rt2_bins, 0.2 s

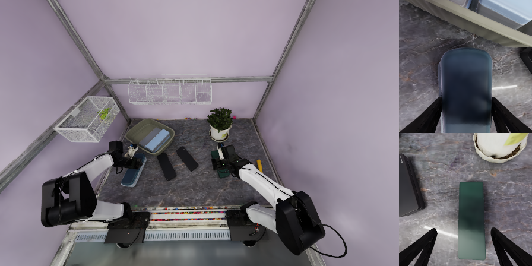R 290 -196 87, 51 19 -84, 25 -97 -6, 89. L 301 360 52, 33 -6 -94, -15 -99 1, 74. Camera -54 -63 794, 63 -1 -77, -2 -100 0

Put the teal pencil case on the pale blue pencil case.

0 128 128 128 129 129 128 0 128 128 128 128 128 128 161
